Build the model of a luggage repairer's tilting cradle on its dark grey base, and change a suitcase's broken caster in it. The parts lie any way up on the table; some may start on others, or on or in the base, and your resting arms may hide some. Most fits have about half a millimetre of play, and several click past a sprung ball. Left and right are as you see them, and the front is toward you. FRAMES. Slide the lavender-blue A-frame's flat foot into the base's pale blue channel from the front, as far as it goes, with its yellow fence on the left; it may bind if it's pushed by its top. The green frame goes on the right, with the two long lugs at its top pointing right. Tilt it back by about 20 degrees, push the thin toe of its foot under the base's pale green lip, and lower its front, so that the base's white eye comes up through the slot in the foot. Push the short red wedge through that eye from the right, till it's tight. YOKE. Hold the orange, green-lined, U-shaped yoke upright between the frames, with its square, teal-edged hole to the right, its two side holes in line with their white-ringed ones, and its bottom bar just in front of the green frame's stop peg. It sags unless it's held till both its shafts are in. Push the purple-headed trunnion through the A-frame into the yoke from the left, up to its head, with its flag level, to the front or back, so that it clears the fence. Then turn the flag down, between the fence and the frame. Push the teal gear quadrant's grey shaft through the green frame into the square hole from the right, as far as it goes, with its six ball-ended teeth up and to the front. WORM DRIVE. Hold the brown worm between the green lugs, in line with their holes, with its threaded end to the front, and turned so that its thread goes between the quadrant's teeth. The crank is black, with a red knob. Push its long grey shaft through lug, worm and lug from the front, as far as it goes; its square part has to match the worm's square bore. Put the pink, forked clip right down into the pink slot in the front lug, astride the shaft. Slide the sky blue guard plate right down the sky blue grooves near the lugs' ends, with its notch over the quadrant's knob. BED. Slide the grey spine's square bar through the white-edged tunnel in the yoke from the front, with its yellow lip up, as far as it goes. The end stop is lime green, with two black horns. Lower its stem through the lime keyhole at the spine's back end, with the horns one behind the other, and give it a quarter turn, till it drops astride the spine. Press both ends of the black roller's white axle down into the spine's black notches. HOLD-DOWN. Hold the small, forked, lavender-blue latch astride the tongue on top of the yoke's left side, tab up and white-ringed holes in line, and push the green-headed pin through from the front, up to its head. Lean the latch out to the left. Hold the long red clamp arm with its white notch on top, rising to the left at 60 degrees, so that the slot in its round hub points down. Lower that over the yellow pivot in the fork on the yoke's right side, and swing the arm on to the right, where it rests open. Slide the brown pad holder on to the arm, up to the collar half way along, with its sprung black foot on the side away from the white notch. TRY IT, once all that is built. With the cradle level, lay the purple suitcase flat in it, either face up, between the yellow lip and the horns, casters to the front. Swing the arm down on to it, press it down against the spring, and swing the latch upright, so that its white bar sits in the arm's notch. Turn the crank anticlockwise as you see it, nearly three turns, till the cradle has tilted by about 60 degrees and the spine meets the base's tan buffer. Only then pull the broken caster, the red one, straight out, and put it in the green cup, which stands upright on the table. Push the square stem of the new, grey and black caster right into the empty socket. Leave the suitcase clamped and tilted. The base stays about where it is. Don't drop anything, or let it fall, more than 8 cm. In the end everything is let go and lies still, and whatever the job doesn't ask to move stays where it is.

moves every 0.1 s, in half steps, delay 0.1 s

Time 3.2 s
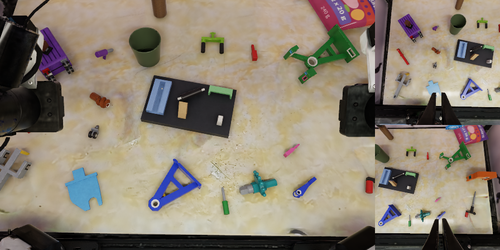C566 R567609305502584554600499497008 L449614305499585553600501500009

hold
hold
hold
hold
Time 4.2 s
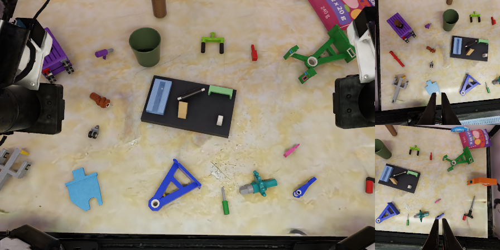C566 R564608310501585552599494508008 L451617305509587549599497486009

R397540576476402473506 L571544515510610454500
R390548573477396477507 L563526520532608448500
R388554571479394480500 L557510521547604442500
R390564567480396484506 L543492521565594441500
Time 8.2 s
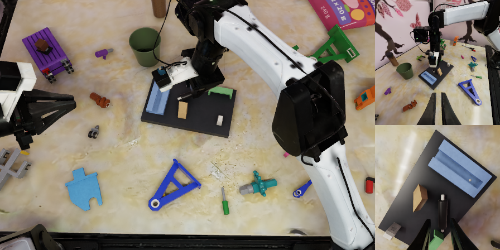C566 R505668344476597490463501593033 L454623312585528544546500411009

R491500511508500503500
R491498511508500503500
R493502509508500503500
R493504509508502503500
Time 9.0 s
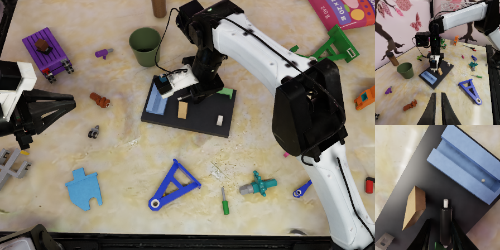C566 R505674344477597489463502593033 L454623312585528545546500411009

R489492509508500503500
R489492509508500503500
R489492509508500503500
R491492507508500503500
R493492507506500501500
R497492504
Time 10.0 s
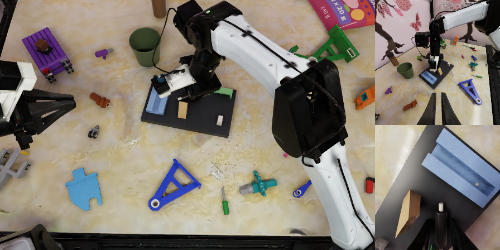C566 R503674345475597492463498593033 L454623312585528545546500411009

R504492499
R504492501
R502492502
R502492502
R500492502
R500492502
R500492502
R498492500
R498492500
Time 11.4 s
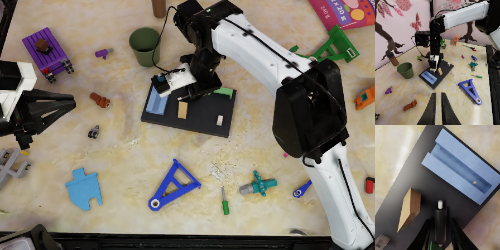C566 R504673345476597493463497593033 L454623312585528545546500411009

R500502500500500502467
R500500500500500502467
R498502500500500502485
R500504498498500500486
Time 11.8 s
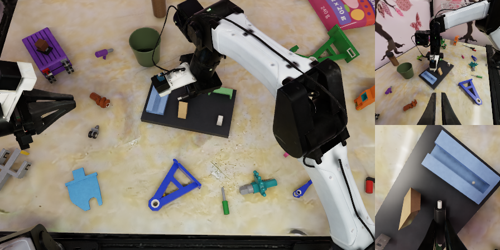C566 R503673346475597493463497593015 L454623312585528545546500411009

R499508496498500500486
R505488489494500499490
R508468483492500497490
R503448492496500499490
R496436502500500502490
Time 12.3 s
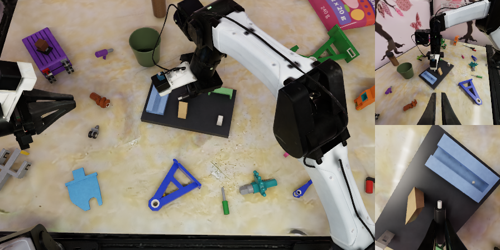C566 R504670345476597493463498593015 L454623312585528545546500411009

R498458502
R503488496
R506516487491500495490
R505520489491500495490
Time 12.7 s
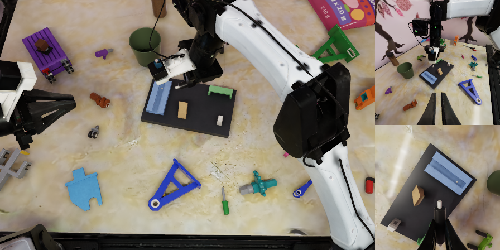C566 R503661346473596496463494593015 L454623312585528545546500411009

R503520494494500497490
R503520496494500497490
R502518498
R500518498
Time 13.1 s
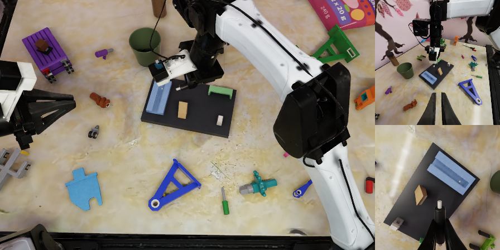C566 R503661345474596494463495593015 L454623312585528545546500411009

R500516500
R500512500
hold
hold
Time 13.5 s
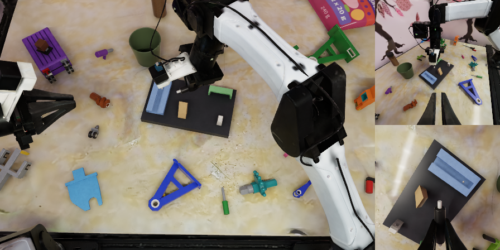C566 R503663345475596492463498593015 L454623312585528545546500411009

hold
R514494512502510502490
R529488522502518502490
R559480535504534501490
R581464546506544503490
R605448547511556507490
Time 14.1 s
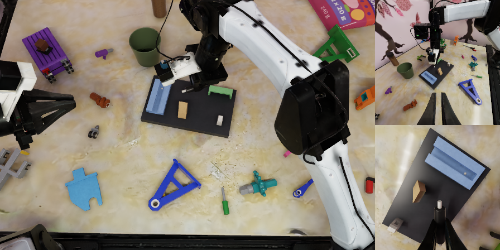C566 R509666347476597491471502596015 L454623312585528545546500411009

R615434550517562508490
R624446539519564510490
R624462537519566510490
R622492527519564508490
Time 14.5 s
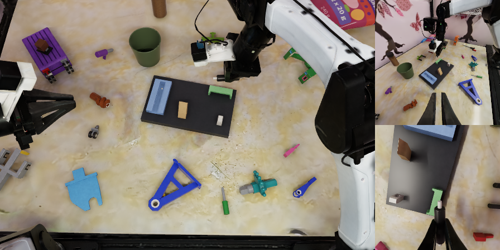C566 R529662351473596500502501600015 L454623312585528545546500411009

R618510525517564508490
R612526508517560506490
R609532498519558506490
R594530482519550504490
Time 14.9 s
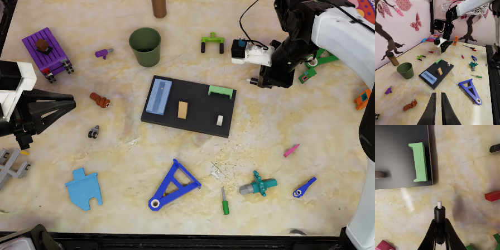C566 R550668349473596507534502594015 L454623312585528545546500411009

R582524479518544502490
R550514496518528502490
R525510509516514500490
R508504517514506498490
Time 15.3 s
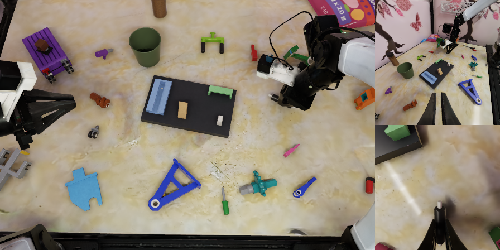C566 R562675342474596512552503586015 L454623312585528545546500411009

R506502513512502498490
R505502507508502497490
R506500503506502497490
R506500503506502497490
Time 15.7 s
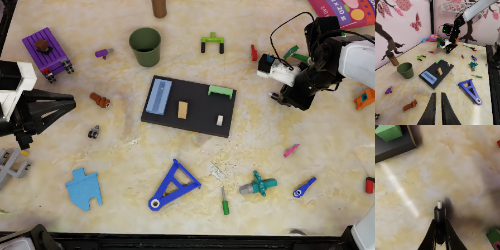C566 R562676344474595515552500585015 L454623312585528545546500411009

R506500503506502497490
R506500503506502497490
R506500501506502497490
R506498501
R504494503506502497490
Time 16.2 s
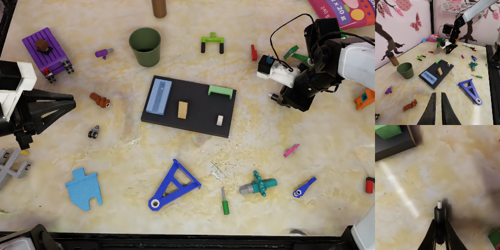C566 R562677344474595516552500585015 L454623312585528545546500411009

R504494503
R504494503
R502494504
R500494502
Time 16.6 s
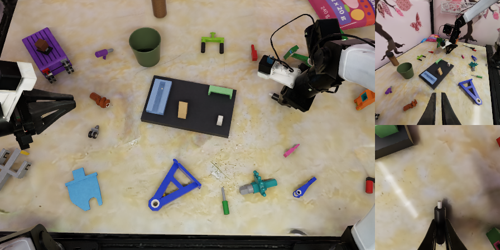C566 R563677344476595518553498585015 L454623312585528545546500411009

R500494500
R498494500
hold
hold
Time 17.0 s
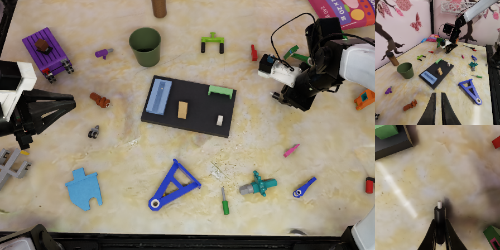C566 R563676344476595519553497585015 L454623312585528545546500411009

hold
R500504500
R498508500
R498510500
R500514498
R500514498
R500512498
R498510500
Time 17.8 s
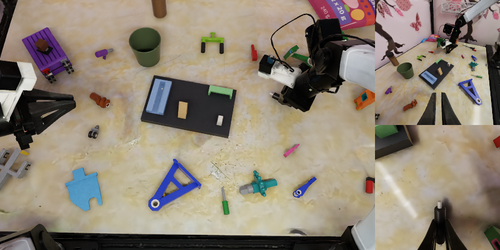C566 R563677344476595519553497585015 L454623312585528545546500411009

R498508500
R500510500
R500510500
R498510500
R500510498
R500510498
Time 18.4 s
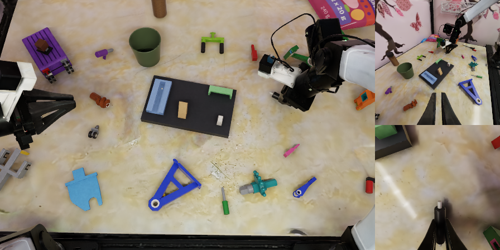C566 R563676345476595520553496585015 L454623312585528545546500411009

R499510496
R499508496
R500506498
R500500500500500500490
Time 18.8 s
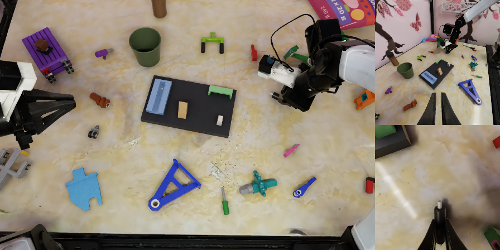C566 R563677345476595519553496585015 L454623312585528545546500411009

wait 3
R500500500500500500514
R500500500500500500511
R500500500500500500509
hold
hold
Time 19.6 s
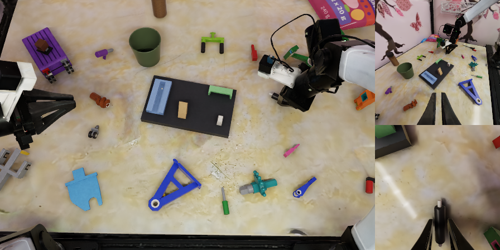C566 R563677345476595519553496585026 L454623312585528545546500411009

hold
R505482491498500500500
R510464483494500499500
R512446486498500500500
R514424496
R509426509510498501500
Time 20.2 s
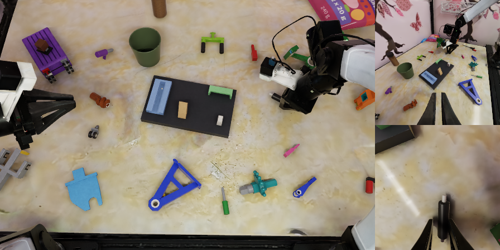C566 R565676342476596515554500584026 L454623312585528545546500411009

R505436511510498501500
R501458504508496501500
R501468504506496501500
R501468506506496501500
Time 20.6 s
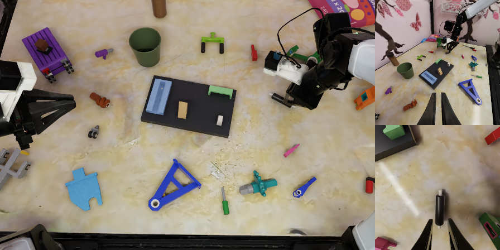C566 R565672342476596517554499584026 L454623312585528545546500411009

R501468506506498501500
R499470508506498501500
R497476508506498501500
R499488504
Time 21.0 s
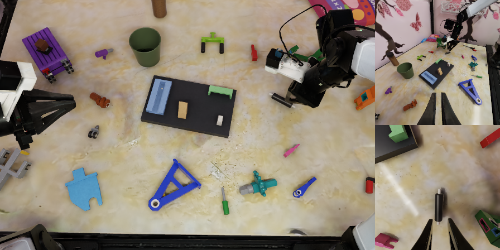C566 R566669343476595519554497584026 L454623312585528545546500411009

hold
hold
hold
hold
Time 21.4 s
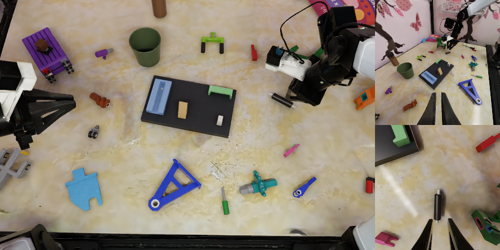C566 R565667343476595519553496585026 L454623312585528545546500411009

R481500494498494498500
R464498488495488495500
R437492484493478493500
R417490480493470491500
R433496482495474491500
R438504476492476487505
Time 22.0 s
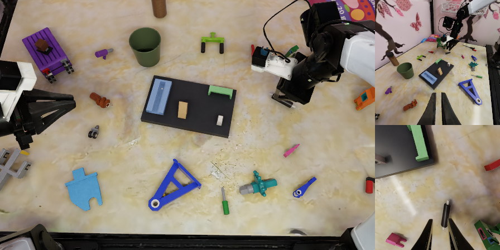C566 R555664342474595517543496590026 L454623312585528545546500411009

R440508469490474485505
R430504471492470483500
R444510475492476487500
R448512470492478487500
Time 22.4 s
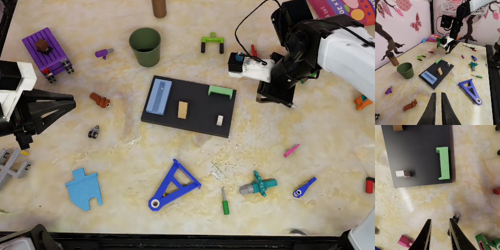C566 R543661338475596512529495595030 L454623312585528545546500411009

R449512466492478485500
R435508464494472483500
R446510471494476487500
R451512466494476487506
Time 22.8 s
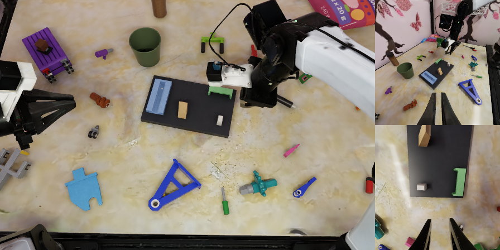C566 R533659334477597508516495599030 L454623312585528545546500411009

R452514460494476485506
R442510453496472482500
R450512460496478484500
R454516457498476484500
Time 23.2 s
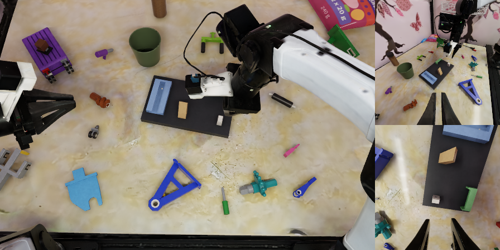C566 R523657328479598505503495600036 L454623312585528545546500411009

R456520455498476484500
R445522451498472484500
R452520460498476486500
R454524459500476486505
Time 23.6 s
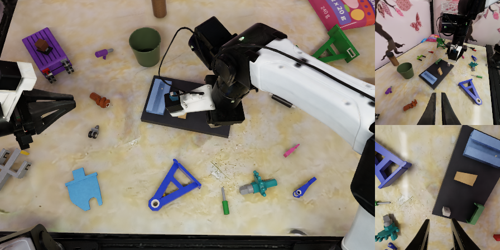C566 R514657320482598503489495599036 L454623312585528545546500411009

R456526457500476484505
R445530451502472484500
R454528459500478486500
R460530455500478486500
